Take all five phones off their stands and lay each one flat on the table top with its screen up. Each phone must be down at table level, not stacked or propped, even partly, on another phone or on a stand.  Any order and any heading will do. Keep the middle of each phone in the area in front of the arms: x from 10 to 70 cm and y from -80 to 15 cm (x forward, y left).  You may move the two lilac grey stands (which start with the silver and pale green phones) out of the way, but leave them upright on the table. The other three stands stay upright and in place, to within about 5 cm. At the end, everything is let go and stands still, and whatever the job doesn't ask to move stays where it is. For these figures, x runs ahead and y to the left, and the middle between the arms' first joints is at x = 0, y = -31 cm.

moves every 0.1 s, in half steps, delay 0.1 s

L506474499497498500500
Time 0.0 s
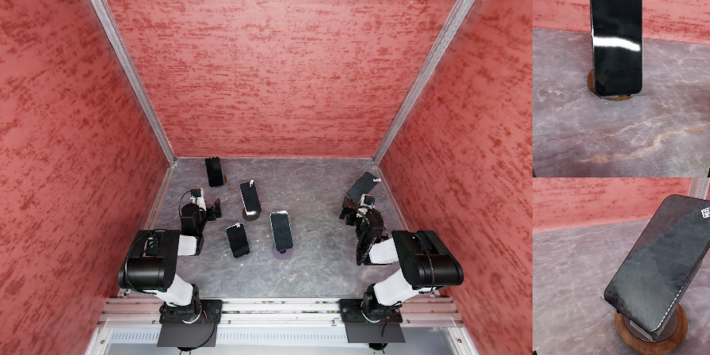C550 R598694373516525595599502483095 L439696378503533594599488501095

L510448500493496500500
L530416500483490500500
L544400505473482503500
L556428494460476503500
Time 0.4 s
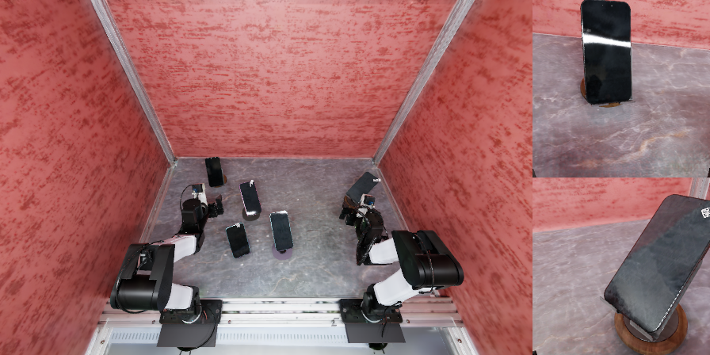C550 R598694373516525595599502483095 L444686379504535593599488500095

L551472481445470504500
L540508470440466508500
L534514468443464510500
L532518469447466511500
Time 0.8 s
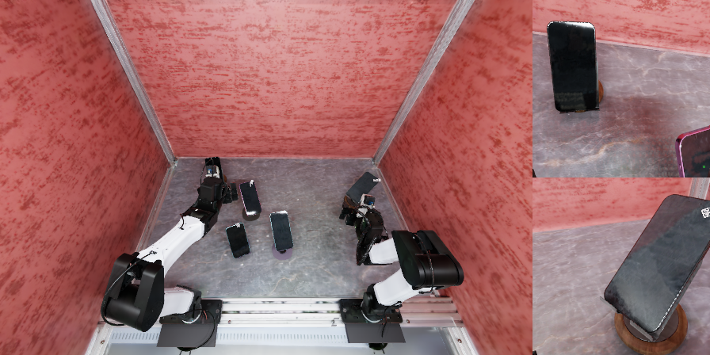C550 R598694373516525595599502483095 L459673380499551586599488508095

L532514469450466511500
L534506470456468510500
L537502470457468511500
L538504468459468512500
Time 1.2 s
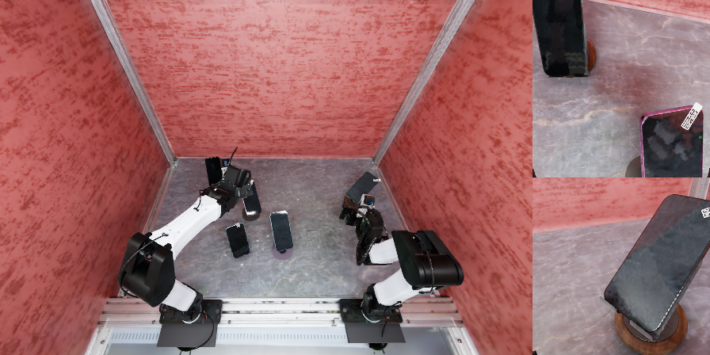C550 R598694373516525595599502483095 L471672379490568573598492520095

L538504468459470512500
L512508467468474514500
L505508466473478513500
L500506466478482513500
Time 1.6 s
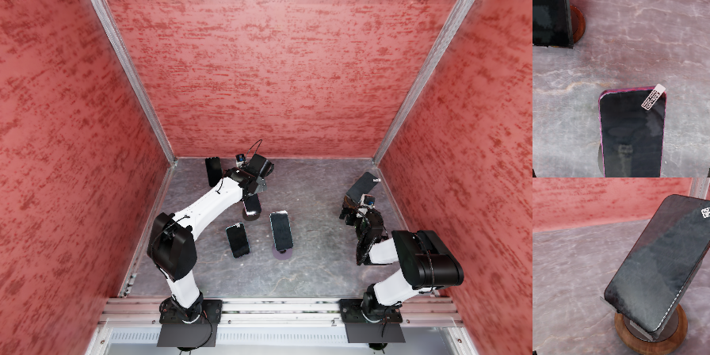C550 R598694373516525595599502483095 L482672378484579560595497530095

L511498475482484514500
L505500479486488512500
L500500480489490515500
L494500481492492514500
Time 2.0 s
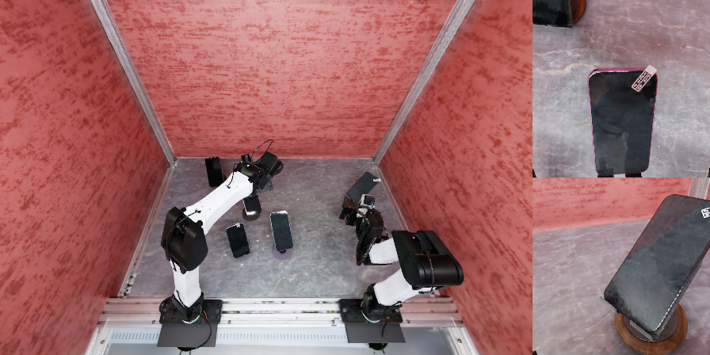C550 R598694373516525595599502483095 L487672377481583553594500534095

L498498486495494514500
L499498487496494512500
L498496489496494512500
L496496492496494512500
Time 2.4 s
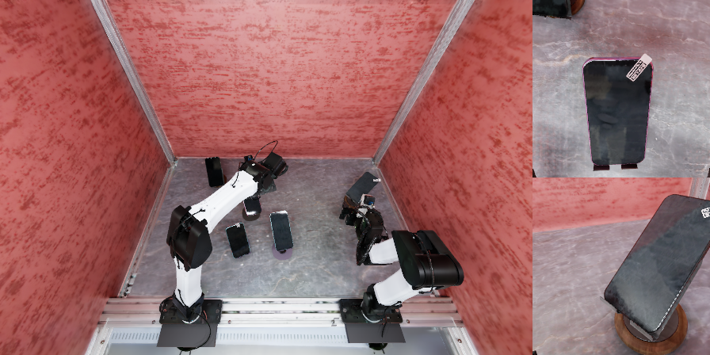C550 R598694373516525595599502483095 L489672376480584551593501535095

L498496493498496513500
L493498492498496513500
L487498491498496513500
L482498491499496512500
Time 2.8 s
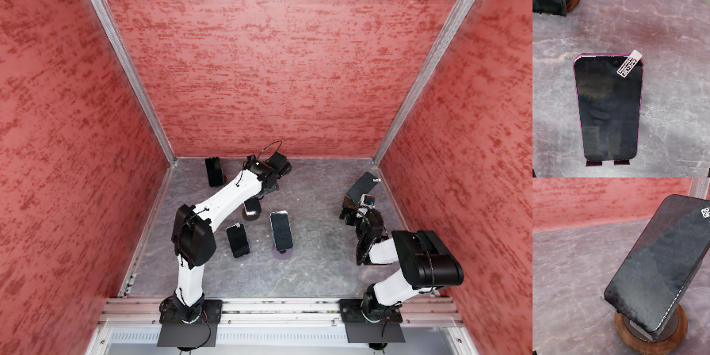C550 R598694373516525595599502483095 L492672376480584551593501536095

L480496493499496512500
L482496494499496512500
L482496494499496512500
L484496495500498510500
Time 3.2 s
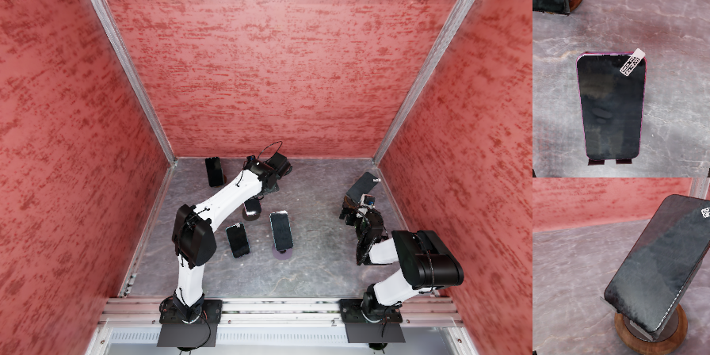C550 R598694373516525595599502483095 L491672375478584550593503537095

L490498497500498507500
L494500498
hold
hold
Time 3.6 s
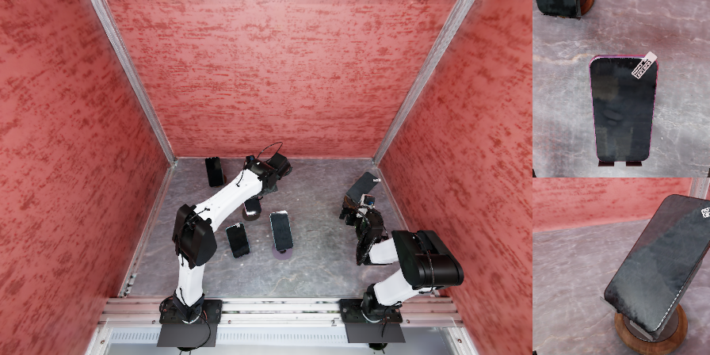C550 R598694373516525595599502483095 L489671375474583550592506538095

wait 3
L505522506
L508542509
L505562516
L502576521
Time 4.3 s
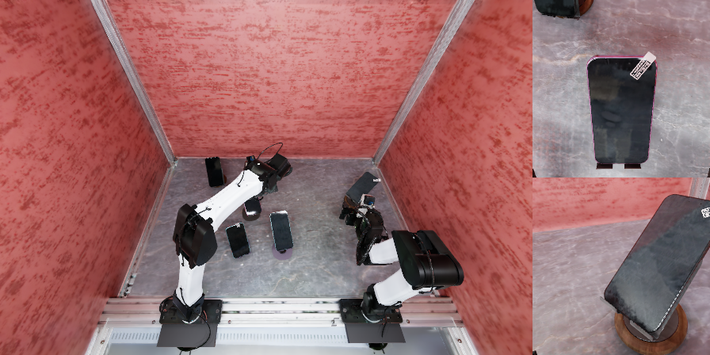C550 R598694373516525595599502483095 L490673375474583550592506538095

L496576529
L495572534
L489566539
L487560538
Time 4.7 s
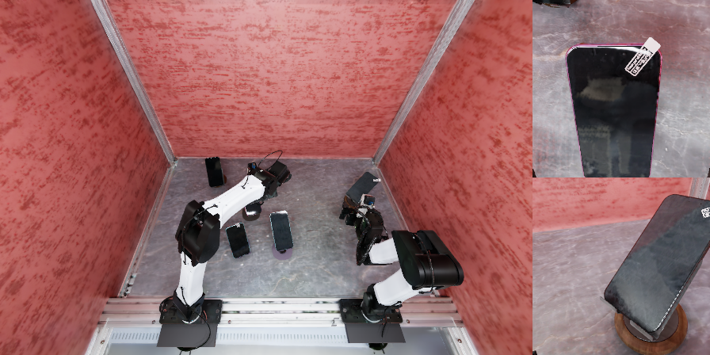C550 R598694373516525595599502483095 L489684378473583549592508538095

L492548531
L492542524
L493536522
L491536518
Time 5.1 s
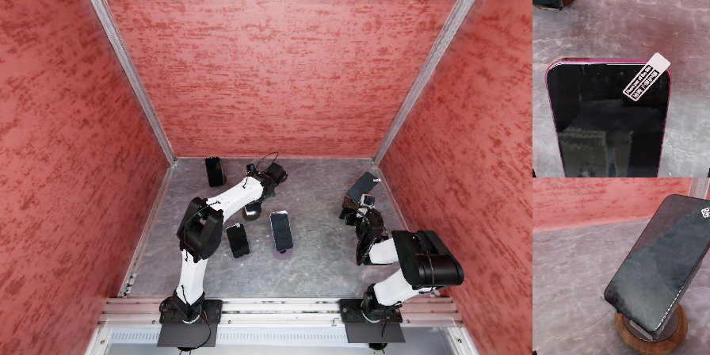C550 R598694373516525595599502483095 L488690382473582550592507539095

L492536514
L494532508
L494528505495504496500
L491528506495504496500
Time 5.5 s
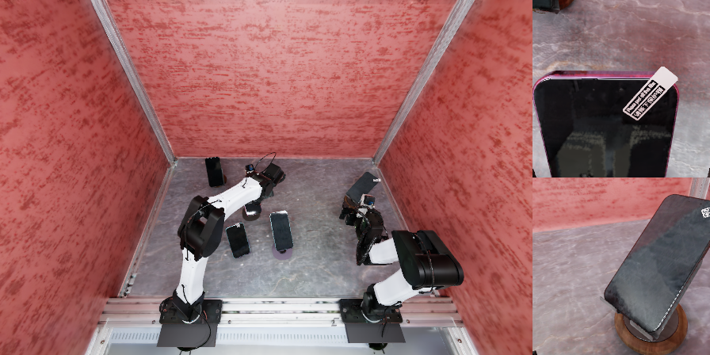C550 R598694373516525595599502483095 L487693384473582551592506539095

L486530505495504496500
L488532503495502496500
L493526502495504496500
L499520502495504496500
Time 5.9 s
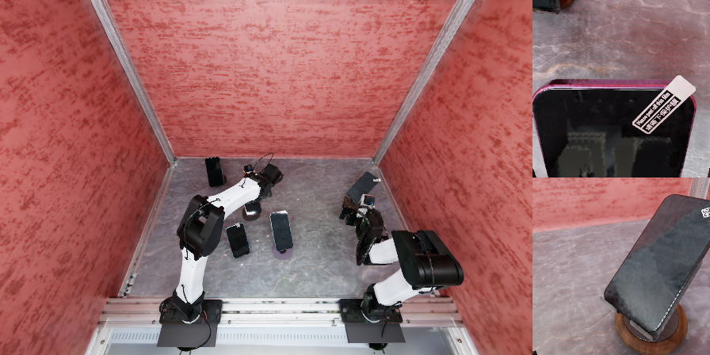C550 R598694373516525595599502483095 L485695385473582551592507539095

L498518499495504496500
L497520498495502496500
L497518498
L497518498
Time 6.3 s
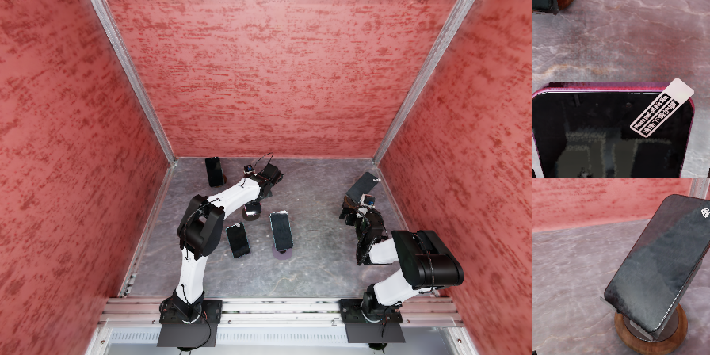C550 R598694373516525595599502483095 L485695386473582551592506539095

L498514499
L501508498
L503504500
hold
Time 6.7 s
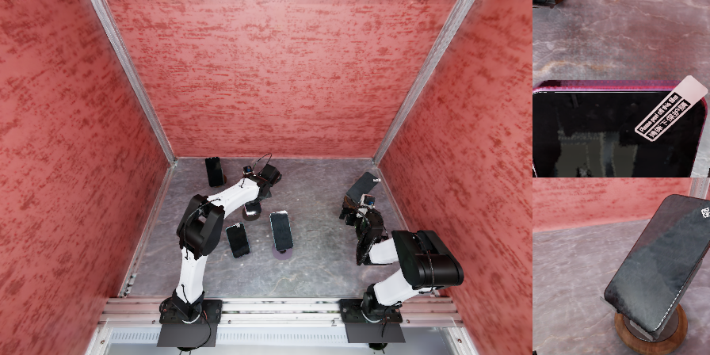C550 R598694373516525595599502483095 L485697386474583549592506538095

hold
hold
hold
L498502499500500500462
L498500499500500500462
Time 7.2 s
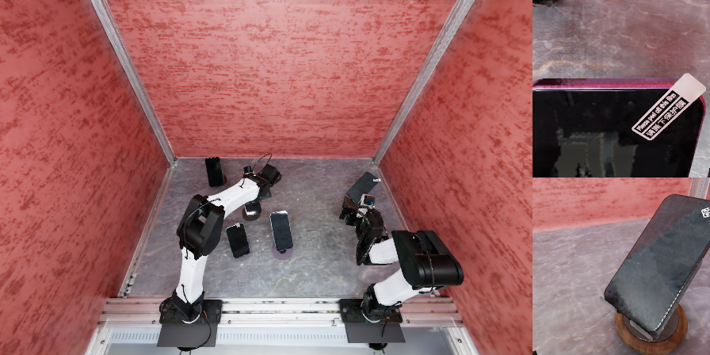C550 R598694373516525595599502483095 L485697385475583549592505538095

L498500499502500501481
L500500500500500500487
L500500500500500500487
L500500500500500500487
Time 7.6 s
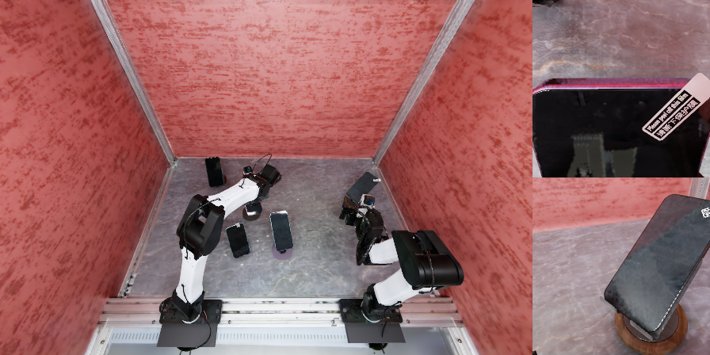C550 R598694373516525595599502483095 L485697385475583549592506538071

L497492508
L494484515
L490474527
L487464538
L469450532
L456438520
